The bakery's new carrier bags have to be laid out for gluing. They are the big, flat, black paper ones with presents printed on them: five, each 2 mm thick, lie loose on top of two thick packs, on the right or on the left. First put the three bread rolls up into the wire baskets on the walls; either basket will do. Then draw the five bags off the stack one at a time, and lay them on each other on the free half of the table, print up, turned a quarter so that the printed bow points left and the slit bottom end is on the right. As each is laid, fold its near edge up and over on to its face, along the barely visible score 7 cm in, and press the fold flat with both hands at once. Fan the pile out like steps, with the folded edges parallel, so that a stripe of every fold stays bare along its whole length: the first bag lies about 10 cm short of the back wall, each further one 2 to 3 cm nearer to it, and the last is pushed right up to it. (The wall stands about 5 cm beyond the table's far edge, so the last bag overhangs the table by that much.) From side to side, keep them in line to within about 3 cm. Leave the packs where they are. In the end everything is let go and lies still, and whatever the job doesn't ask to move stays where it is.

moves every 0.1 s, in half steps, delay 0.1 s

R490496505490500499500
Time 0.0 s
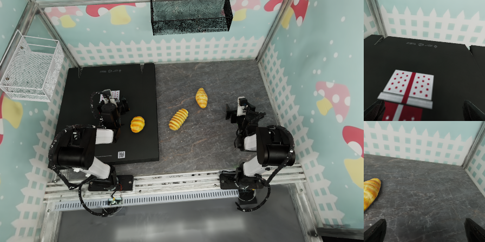C563 R574714391495521598599486508093 L414713398475529592596500526093

R479490513482502501500
R464476524470504502500
R454468533462506502500
R454486529448508503500
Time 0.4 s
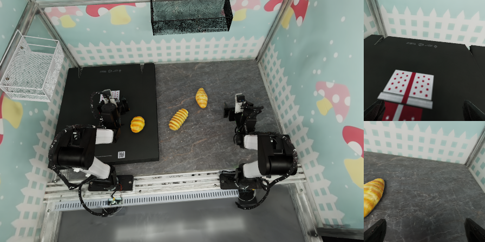C563 R569710394495528596599486510093 L414713398475529592596500526093

R457510519438512504500
R461532512432514502500
R461536508432514502500
R459548507430514502500
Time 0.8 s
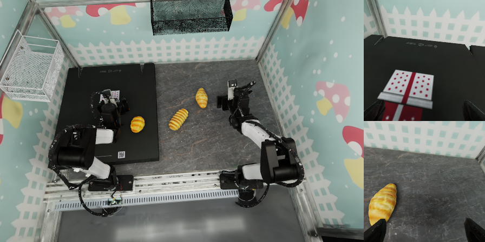C563 R559704402495551586599490512093 L414713398475529592596500526093

R460550505432514502500
R458550505434514502500
R458546503436512500500
R458548503438512500500
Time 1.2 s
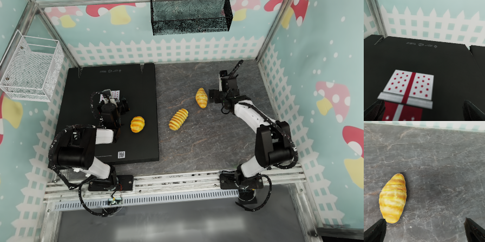C563 R551708406497571570599493511093 L414713398475529592596500526093

R456550501438512500500
R456552497438512500500
R458548493442510500500
R471538482452508501500
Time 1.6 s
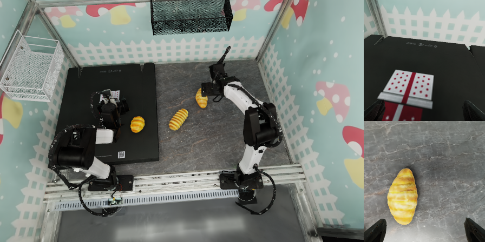C563 R543713412500587550600495508093 L414713398475529592596500526093

R475534476458508501500
R477528477462506502500
R475524486466506502500
R477524485468504502500
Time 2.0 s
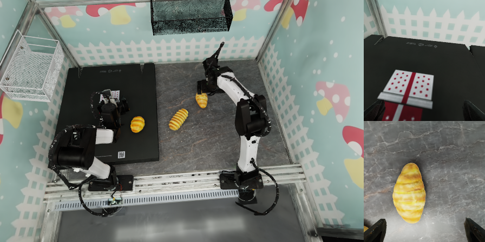C563 R539717414501594535600497506093 L414713398475529592596500526093

R483522479472504500500
R485520477474504500500
R485516481476502500500
R483516485476502500500
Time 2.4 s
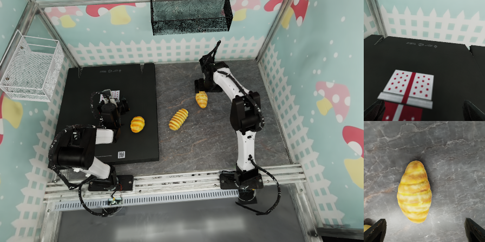C563 R536719414501596526600498505093 L414713398475529592596500526093

R483518485476502500500
R489518479478502501500
R494516476480502501500
R498512474484502499500
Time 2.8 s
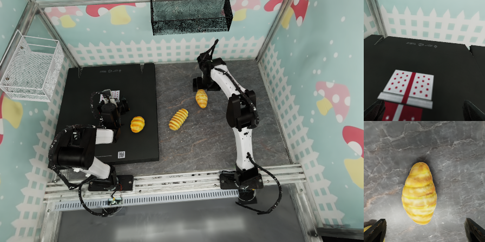C563 R534720416501598521600498505093 L414713398475529592596500526093

R497508480488502499500
R497508484490502499500
R497508484490502499500
R497508488492502499500
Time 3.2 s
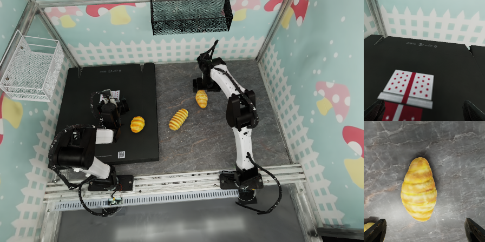C563 R534720414501598518600498504093 L414713398475529592596500526093

R499508490494500500500
R498504494
hold
hold
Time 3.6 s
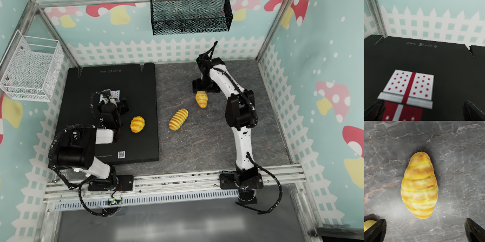C563 R534721413501599515600498504093 L414713398475529592596500526093

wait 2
R497514510
R495528518
R492548526
R492556530
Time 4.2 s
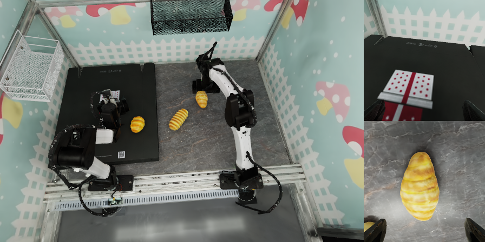C563 R534723413502599514600498504093 L414713398475529592596500526093

R492544528
R492534526
R493526522506498502500
R495522522506498502500
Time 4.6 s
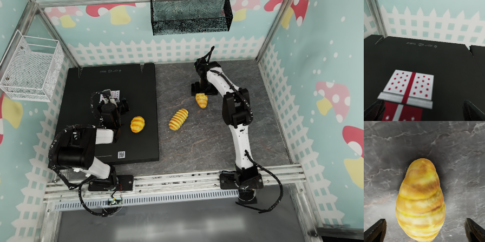C563 R533732416502599512600497504093 L414713398475529592596500526093

R497518516506498502500
R497520512
R499520510
R502526506
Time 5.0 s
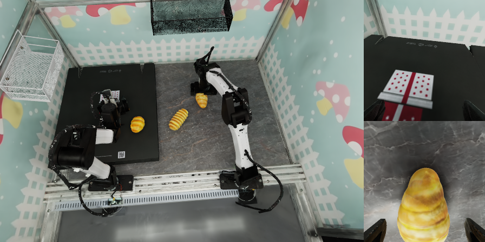C563 R532734418501599515600499504093 L414713398475529592596500526093

R502530502
R502534500
R502530500
R502524500
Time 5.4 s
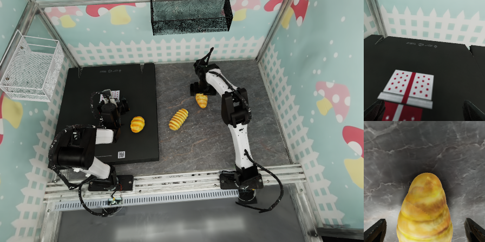C563 R532736419501599515600499504093 L414713398475529592596500526093

R502518498
R504514498
R504514496
R504512496
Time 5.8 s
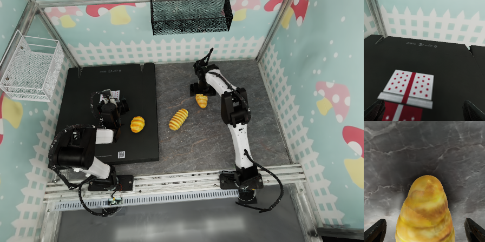C563 R532737419501599516600499504093 L414713398475529592596500526093

R504512496
R504508496
R502504500
hold
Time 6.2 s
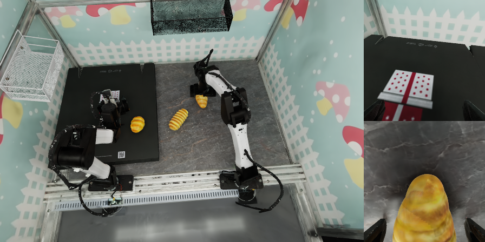C563 R532739419501599515600499504093 L414713398475529592596500526093

hold
hold
hold
hold
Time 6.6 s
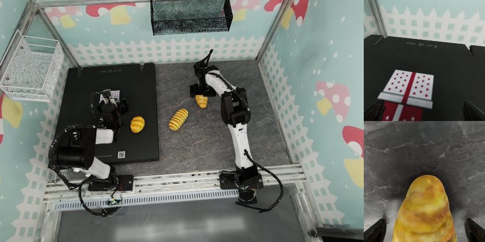C563 R532739419501599515600499505093 L414713398475529592596500526093

R500500500500500500495
R500498500500500500495
R500498500500500500491
R500500500500500500491
R500498500500500500491
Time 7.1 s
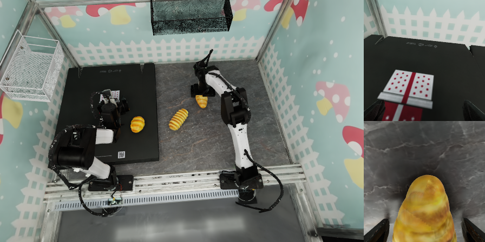C563 R532739419501599515600499505083 L414713398475529592596500526093

R500500500500500500491
R500498500500500500491
R500498500500500500491
R500500500500500500491
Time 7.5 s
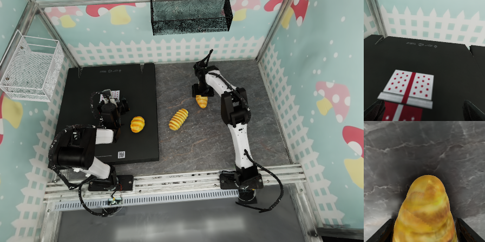C563 R532739419501599515600499505070 L414713398475529592596500526093

R500500500500500500491
R500498500500500500491
R500500500500500500491
R500500500500500500491
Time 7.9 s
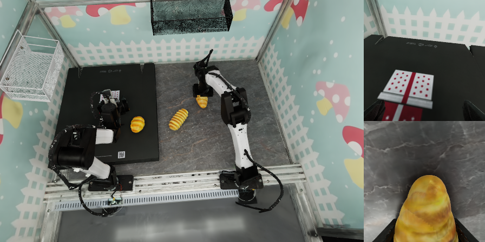C563 R532739419501599515600499505061 L414713398475529592596500526093

R500498500500500500491
R502500500500500500495
R500498500500500500495
R500500500500500500495
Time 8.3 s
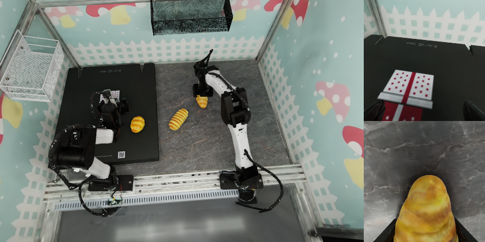C563 R532739419501599515600499505060 L414713398475529592596500526093

R500500500500500500506
R500500500
hold
R502476500
R504454502
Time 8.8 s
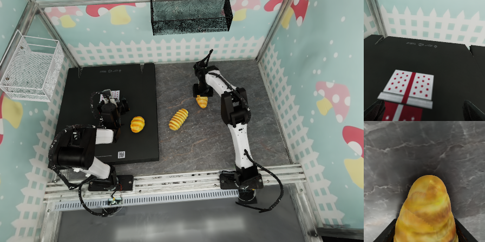C563 R532739419501599515600499505060 L414713398475529592596500526093

R504424504504500500500
R504402506508500501500
R506408502508500501500
R510396503518500501500
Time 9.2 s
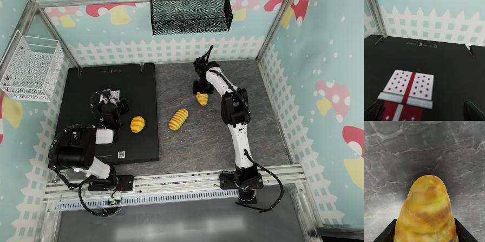C563 R531732419500599515600499505060 L414713398475529592596500526093

R512382505530498504500
R513370509536498504500
R513358519548498505500
R512358529556498506500
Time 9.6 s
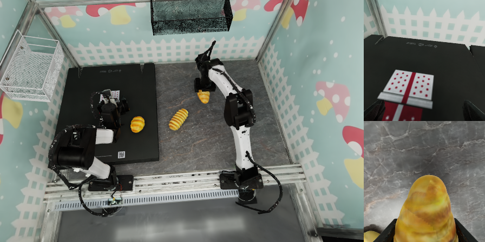C563 R532721418499598522600500507060 L414713398475529592596500526093

R512388525548498503500
R510386531550498503500
R508382535556498506500
R508394529548500505500
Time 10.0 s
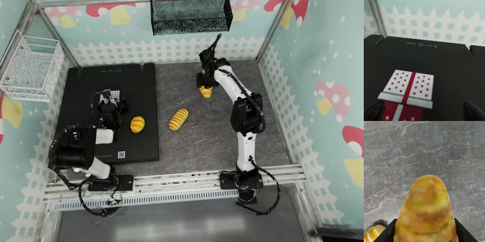C563 R534709419497592539600500509060 L414713398475529592596500526093

R508378529554500505500
R508362535560498508500
R508380529552500505500
R508368531556500506500
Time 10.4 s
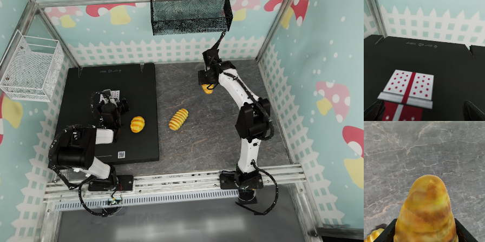C563 R535699420494584553599500511060 L414713398475529592596500526093

R510362533560500508500
R510380525554500505500
R510366525558500508500
R512354527562500508500
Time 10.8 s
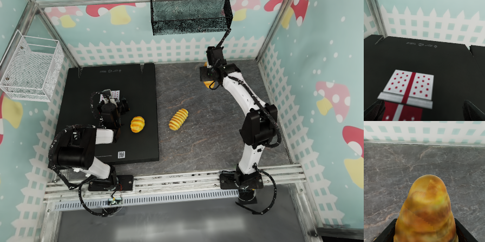C563 R535689421492574567599499513060 L414713398475529592596500526093

R512366525556500508500
R514356525560500510500
R515348523563500510500
R515364519556502510500
